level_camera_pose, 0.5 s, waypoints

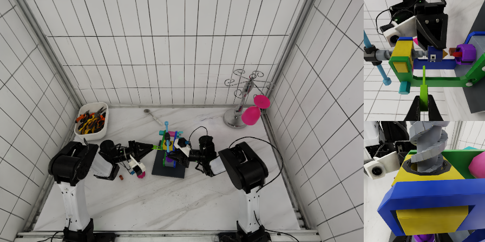R -56 792 474, -96 18 21, 21 0 98, 28. L -153 767 490, 96 -1 29, 1 100 -1, 9. Camera 893, -1 76 65, 100 1 0
R486698369404518521521500598028 L462692373596499529501600499009

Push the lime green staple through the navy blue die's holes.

R486694369403516521521498598000 L463692372596499529501600500000
